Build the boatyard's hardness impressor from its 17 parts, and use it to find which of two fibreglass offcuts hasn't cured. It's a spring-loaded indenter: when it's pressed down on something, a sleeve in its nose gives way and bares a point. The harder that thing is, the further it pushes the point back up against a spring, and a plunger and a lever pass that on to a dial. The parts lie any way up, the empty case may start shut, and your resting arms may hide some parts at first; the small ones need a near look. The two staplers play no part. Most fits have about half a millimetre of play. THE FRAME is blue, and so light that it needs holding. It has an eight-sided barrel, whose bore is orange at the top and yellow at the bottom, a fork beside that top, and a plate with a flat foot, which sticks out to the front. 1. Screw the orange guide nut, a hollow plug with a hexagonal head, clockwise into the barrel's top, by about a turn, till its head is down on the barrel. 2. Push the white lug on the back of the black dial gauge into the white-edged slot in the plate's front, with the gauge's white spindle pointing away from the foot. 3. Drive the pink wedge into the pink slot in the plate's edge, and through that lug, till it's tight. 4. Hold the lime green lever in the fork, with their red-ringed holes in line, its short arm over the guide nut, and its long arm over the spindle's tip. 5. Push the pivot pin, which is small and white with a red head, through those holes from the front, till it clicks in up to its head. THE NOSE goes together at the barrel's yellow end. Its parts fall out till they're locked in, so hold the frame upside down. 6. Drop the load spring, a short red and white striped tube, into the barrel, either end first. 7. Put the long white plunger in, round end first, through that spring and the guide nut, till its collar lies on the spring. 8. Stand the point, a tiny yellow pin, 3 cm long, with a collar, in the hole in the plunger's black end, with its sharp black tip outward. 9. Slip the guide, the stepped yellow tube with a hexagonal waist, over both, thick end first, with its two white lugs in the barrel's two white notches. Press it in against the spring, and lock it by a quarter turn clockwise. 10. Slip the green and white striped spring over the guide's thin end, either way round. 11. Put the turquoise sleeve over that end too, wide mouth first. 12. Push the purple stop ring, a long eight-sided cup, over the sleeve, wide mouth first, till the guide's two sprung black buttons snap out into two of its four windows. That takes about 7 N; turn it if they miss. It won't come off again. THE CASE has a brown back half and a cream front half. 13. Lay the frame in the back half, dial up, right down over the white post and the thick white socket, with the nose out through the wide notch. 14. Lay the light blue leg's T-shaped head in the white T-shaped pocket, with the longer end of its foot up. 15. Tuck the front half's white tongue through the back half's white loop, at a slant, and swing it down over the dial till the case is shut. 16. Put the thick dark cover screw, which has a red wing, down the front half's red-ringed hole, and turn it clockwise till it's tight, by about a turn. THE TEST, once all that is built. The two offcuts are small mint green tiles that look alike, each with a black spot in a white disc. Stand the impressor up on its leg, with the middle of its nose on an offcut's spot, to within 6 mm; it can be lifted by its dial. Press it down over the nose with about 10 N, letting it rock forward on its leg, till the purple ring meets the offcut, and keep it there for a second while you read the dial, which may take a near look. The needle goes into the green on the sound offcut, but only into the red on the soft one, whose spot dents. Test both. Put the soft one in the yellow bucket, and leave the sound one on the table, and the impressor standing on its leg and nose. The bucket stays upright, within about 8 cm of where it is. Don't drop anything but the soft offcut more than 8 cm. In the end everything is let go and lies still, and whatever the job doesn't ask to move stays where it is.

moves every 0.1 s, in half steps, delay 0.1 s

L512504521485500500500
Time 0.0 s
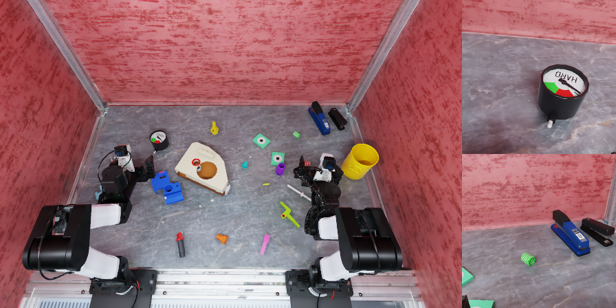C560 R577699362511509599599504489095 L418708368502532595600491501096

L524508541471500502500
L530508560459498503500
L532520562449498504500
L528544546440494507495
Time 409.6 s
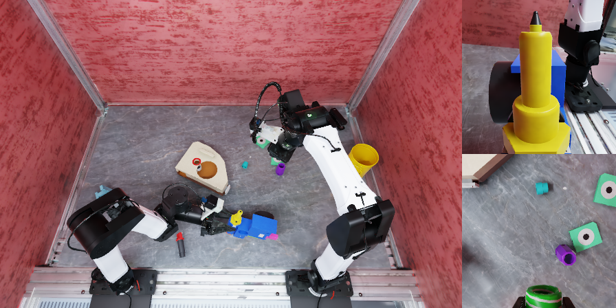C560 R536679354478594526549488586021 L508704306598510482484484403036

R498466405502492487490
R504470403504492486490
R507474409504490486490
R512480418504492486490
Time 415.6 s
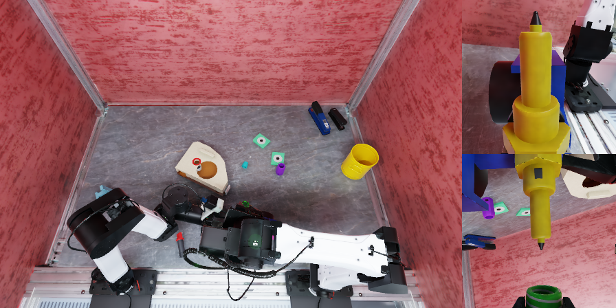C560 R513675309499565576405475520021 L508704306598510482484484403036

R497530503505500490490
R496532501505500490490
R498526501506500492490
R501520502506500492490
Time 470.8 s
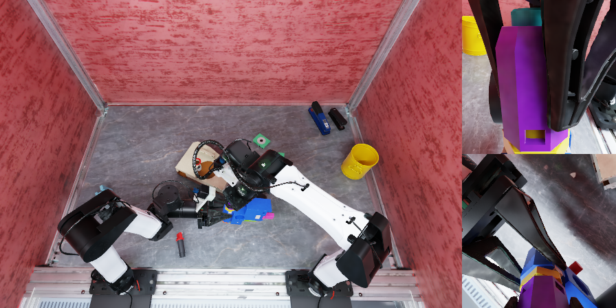C560 R504689317465594500569526568031 L504700315600506500501481402036

R514538477485498485490 L506428513527498480490
R514538477484498486490 L505428511527498480490
R512530482487498489490 L507444509522498483490
R508524485489500491490 L506456507517498487490
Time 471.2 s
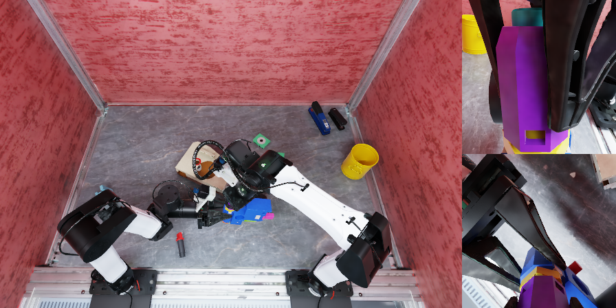C560 R504689317465594500569526568031 L504700315600507500501480402036

R505520488491500492490 L504466505514498490490
R505520490491500492490 L504468505514500490490
R504518491492498494490 L503476503510500493490
R504514493495498495490 L502482501509500493490
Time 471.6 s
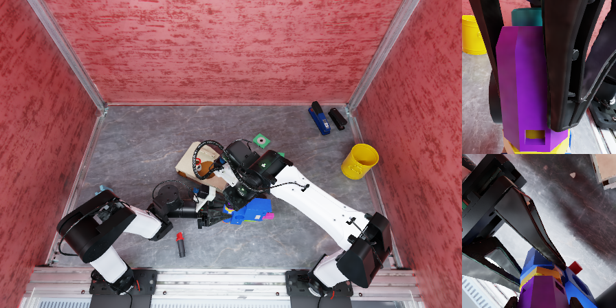C560 R504689317465594500569526567031 L504700315600507500501481402036

R503512495495498495490 L502488501505500496490
R501510496497500497490 L501492502
R499506498 L500498500502500499490
R498504501498500499490 L499504498500500500490
R498504501 L499506498
R498504499 L499506498
R498504499 L499504498
R498504499 L499504498
R498504499 L499504498
R498504499 L499504498
R498504499 L499504498
R498504501 L499504498
R500504500 L499506498
R499506498 L499506498
R499506498 L499508498
R499506498 L499506496
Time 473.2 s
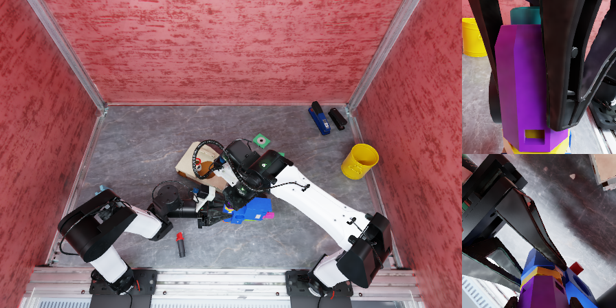C560 R503689317465594501569526567031 L504700315600506500501482402036

R499504498 L499506496
L499504496
hold
hold
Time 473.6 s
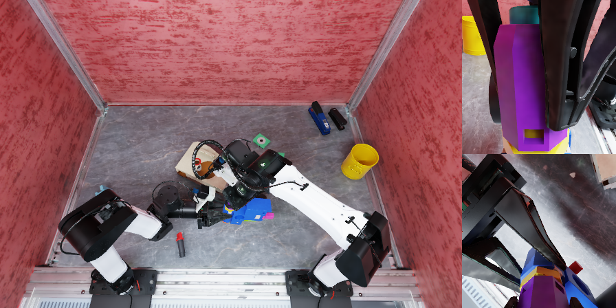C560 R503689317465594500569526567031 L504700315600506500501481402036

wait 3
R497494505503500503490 L499512496493500506490
R496490507505500505490 L496522495490502509490
R495486510506500507490 L496530493486502510490
R493482512509500508490 L495534491485502513490
R493482510509500508490 L495534491485502513490
R491480513509500508490 L493538490483502513490
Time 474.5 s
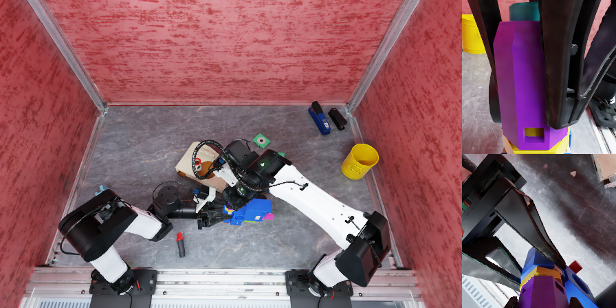C560 R503689317466594499569526567031 L504700315600507500501481402036

R490476515511502509490 L492544488482502516490
R490474517512502511490 L492550486480502516490
R488470518512502511490 L491556484476502519490
R488470518512500511490 L491556484476502519490
R488470518513500511490 L491556484476502519490
R488470518513502511490 L491556484476502519490
R488470518512502511490 L491556484476502519490
R489470520512502513490 L490554486476502519490
R490470522514502513490 L490554488478502519490
R489470520514502513490 L490552488478502519490
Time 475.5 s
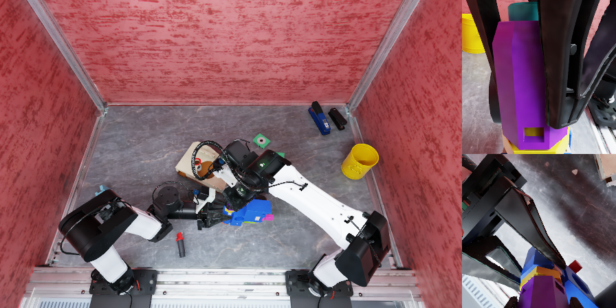C560 R503690317466594499569526567031 L503701314600507500501481402036

R487470518514502513490 L492552488478502519490
R488470518513502511490 L492550488478502517490
R488472518513500511490 L492550488478502517490
R488472518513500511490 L492550488478502517490
R490474517512500511490 L492550488478504519490
R490476515511500509490 L492552488476504519490
R490480515509500508490 L492556486474504520490
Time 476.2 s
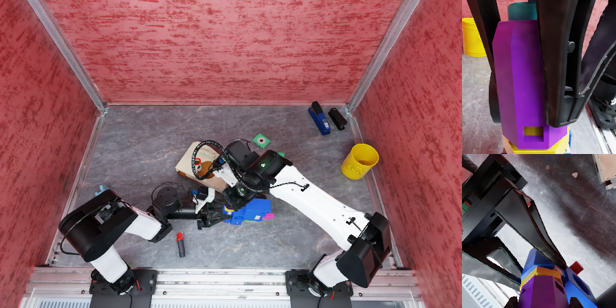C560 R503689317465594500569526568031 L503700315600506501502482402036

R490480515509500508490 L492558486474504520490
R491482513509500508490 L493558483474504520490
R491484511506500507490 L493560481473506522490
R491488511506500507490 L493562481473506522490
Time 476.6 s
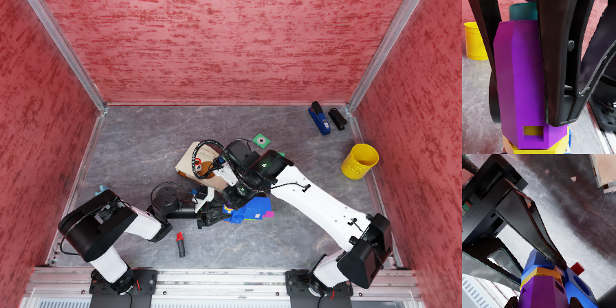C560 R503688317464593502569525568031 L503699316600504502503484401036

R490490509504500505490 L492566479471506523490
R492492509504500505490 L494568479469508523490
R492492509 L493568477469508523490
R491494507 L493568477469508523490
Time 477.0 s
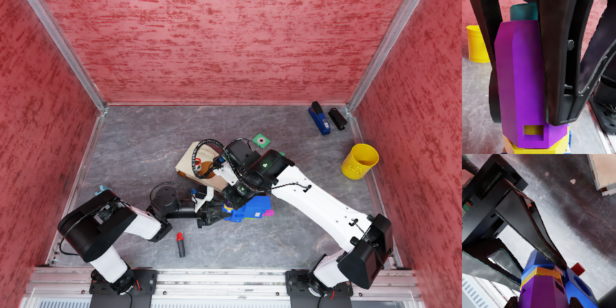C560 R503687318464593502568525569031 L503698316600504503503485401036

R493494506 L493570477469508523490
R493496506 L493570475469508523490
R493496504 L495570474469508523490
R493496504 L495570474469510523490
R495496504 L494570473469510523490
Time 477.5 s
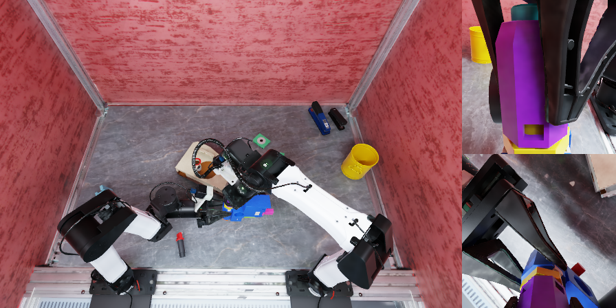C560 R503687318463593503568525569031 L503698317600503504504485401036

R494496502 L494570473469510523490
R494496502 L494572473468510526490
R494496502 L494572473468510526490
R496502499498500501490 L497562474473510522490
R497506497 L498554478476510519490
R497506497 L498552478476510519490
R498510494495500497490 L500548479478510517490
R500514494495500497490 L501542481482510516490
R502516491493500496490 L501536483483510513490
R502518491493500496490 L501536483483510513490
R503520489492500494490 L504530484485510513490
R504524486490500495490 L504526486486508510490
R504524486490500493490 L504526486488508510490
R504524486490500493490 L504526486486508510490
R504524486490498493490 L504526486486510510490
R504524486490500493490 L504526486486510510490
R504524486490500493490 L504526486486510510490
R504524486490500495490 L504528486486510510490
R504524486492500494490 L504528486486510510490
R504522486492500494490 L504526486486510510490
R504522486492498494490 L504528486486510510490
R504514493495500495520 L502512493493504506490
R503504497498500499520 L500498500500500500490
R512490497497500497517
R545494477489500482500 L503480510509498493490
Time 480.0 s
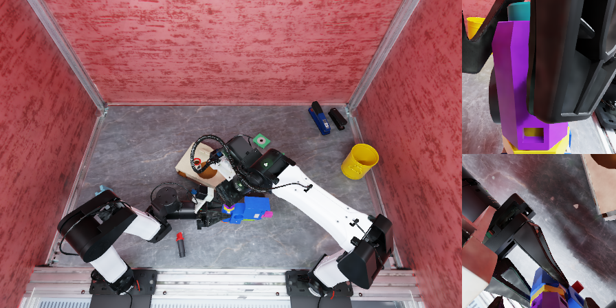C560 R498683322454588509566527570049 L503701315600507503504481402036

R569484466482500474500 L506468515512498490490
R578470459479498471500 L506468515512498490490
R587478454476496465500 L506466515512498490490
R577502470477494465500 L493458527523492491490
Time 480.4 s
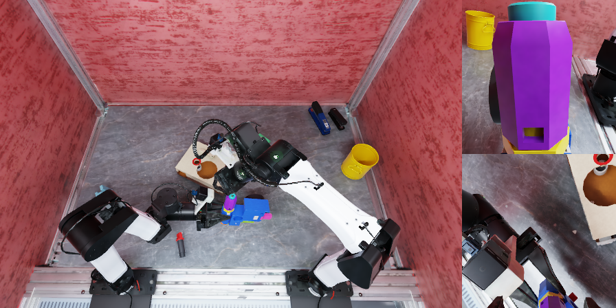C560 R497669327446583516565528571049 L502702315600508503504480402036

R561528487477490465500 L480450539531488493490
R545542506479488464500 L470444546540484493490
R531562522482486466500 L462444548543482496490
R525574530484484467500 L460452543543482498490
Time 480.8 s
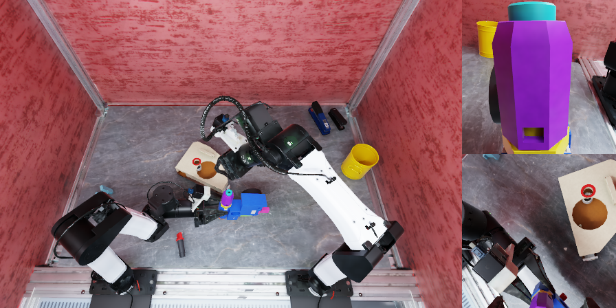C560 R498657334442578522562525575049 L500698319599506508509489401036

R522578533487484470500 L460462536540484501490
R525578514484486471500 L470474525530488502490
R520578517486486473493 L469478521528488504490
R516580527488486474493 L464476521531488506490
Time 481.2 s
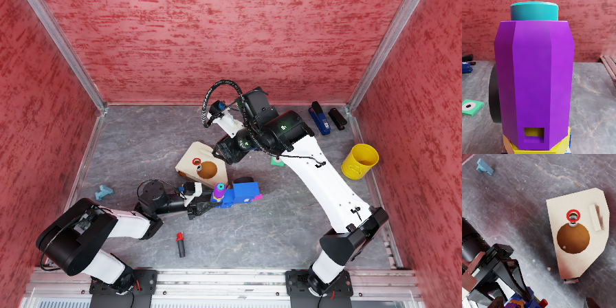C560 R495656344440576525558519579048 L494694324599505516516505401036

R509580545493486477500 L457470525535484507490
R516588527488490474500 L467472522528488504490
R522592498479492471500 L463474523533486507490
R526590476473494470500 L452478528538482510490
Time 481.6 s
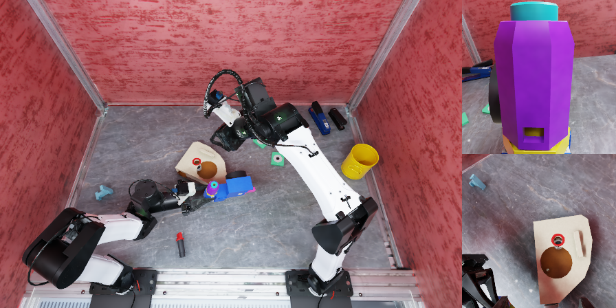C560 R493655354436570531553512584043 L489691327597505523522519404036

R530588468470496469500 L440478538545478512490
R532592468468498468500 L437476541548478515490
R532596468468500468500 L439482542549478517490
R534592465468502468500 L439486540549478519490
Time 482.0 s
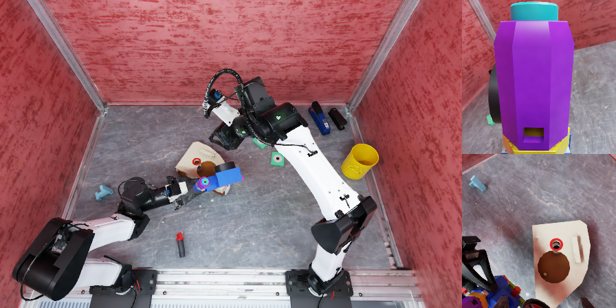C560 R492655355435570530551511585043 L480690333594506535530538413036

R535578463469502471500 L439490540550480521490
R535562461472502475500 L438490538548480524490
R529546463476502480500 L438486538549480526490
R524534466479502485500 L438484537549480527490
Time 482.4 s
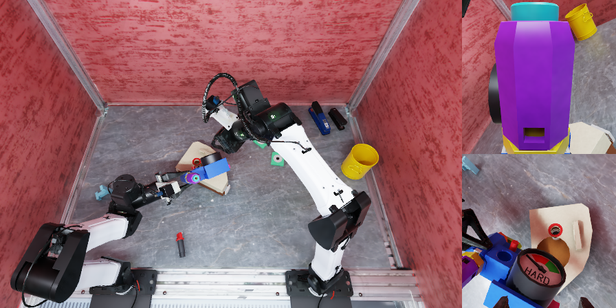C560 R494662355441576526553512584043 L470690340588507547535558427036

R518526470484500488500 L435484535550480529490
R514520477488500493500 L435484533548480530490
R499516511499496498500 L442484529543482527490
R486514546510494505500 L451482524539484526490
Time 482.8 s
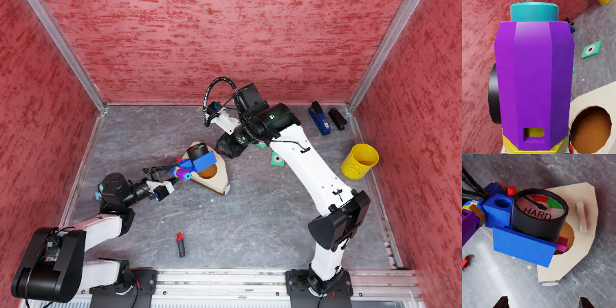C560 R496666352445581521554514583043 L460690345581508558532577444036

R474512576521490509500 L455482523534486526490
R476502569520492511500 L468482518526490518490
R473506566522492512492 L467482522526490518490
R468510563525492516492 L463480525526488520490
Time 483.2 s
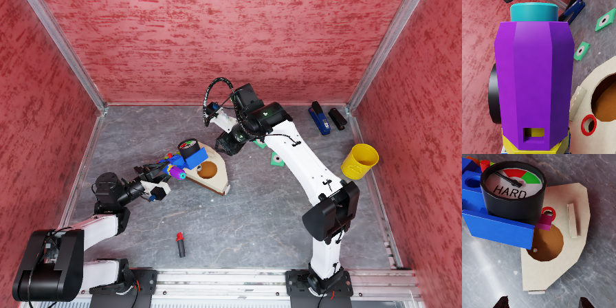C560 R495673359446582522552511585041 L454691348576509564526586457036

R463522569526490518495 L457482531529486521490
R468550563521492515495 L452482537529484523490
R473562558518492513495 L453482540530484525490
R475566551518494513500 L452476543532482526490
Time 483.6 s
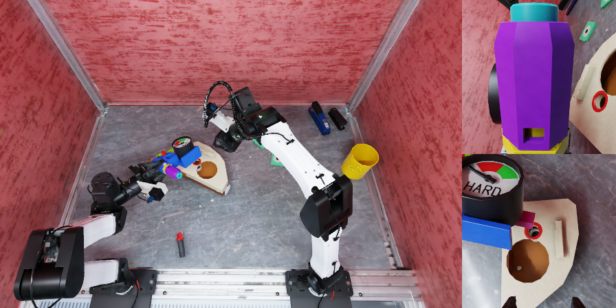C560 R492681366443578526549507587032 L449692350572510569520592466036

R477530542518494513500 L462472536526486520490
R477528538518496513500 L460472534526486520490
R480534533518496513500 L458472535527486521490
R487550527516496512500 L452474537527484523490
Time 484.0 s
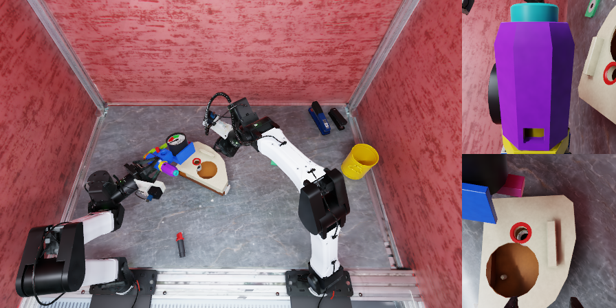C560 R491693370442577528548504588030 L444692354567510573512596475036

R488538524514496513500 L459474532524486520490
R481522528516496512500 L463474529524488518490
R475512528516496514500 L466472528522488519490
R474514524514496513500 L466470526521488517490
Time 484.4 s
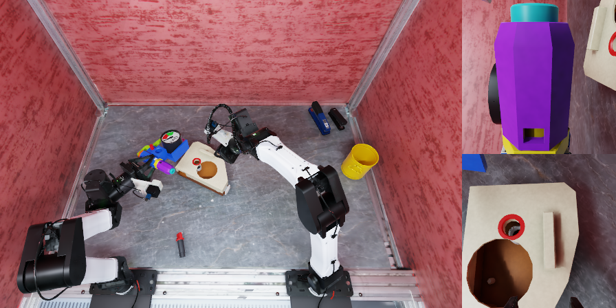C560 R490702371441576529547502588030 L439693356562511577504598482036

R474516518509496510500 L468470526521490515490
R475512515509496508500 L471472523518490512490
R479506512509496508500 L475474522515492510490
R480504510507496509500 L477470521515492510490
